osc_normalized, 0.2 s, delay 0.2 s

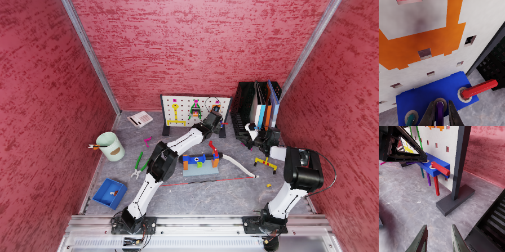R 444 -256 114, 62 72 -31, 76 -65 0, 30. L 513 -102 148, 75 -34 -57, -40 -92 2, 20. Camera -111 64 879, 63 -2 -77, -1 -100 2

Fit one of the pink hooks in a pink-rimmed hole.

[-0.044, -0.101, -0.092, -0.061, 0.123, -0.175, 0.39, -0.038, 0.006, 0.079, -0.003, -0.004, 0.000, 0.61]
